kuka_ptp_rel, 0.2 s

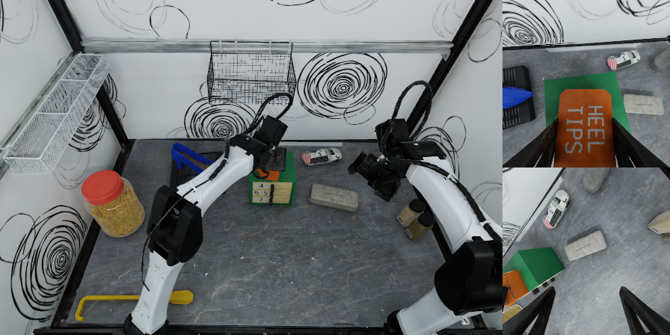R joints 3 92 87 -61 -1 45, 379 -273 213, 42 4 -91, -58 -76 -30, 88. L joints -36 126 119 -45 -11 -24, 482 -6 187, 60 -21 -78, -18 -98 12, 68. Camera -117 58 861, 64 -1 -76, 0 -100 1

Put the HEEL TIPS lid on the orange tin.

R: GRIP(88.4)
L: PTP_REL {A1 -0.22, A2 0.57, A3 0.86, A4 -0.62, A5 -0.86, A6 0.30}
L: GRIP(62.0)
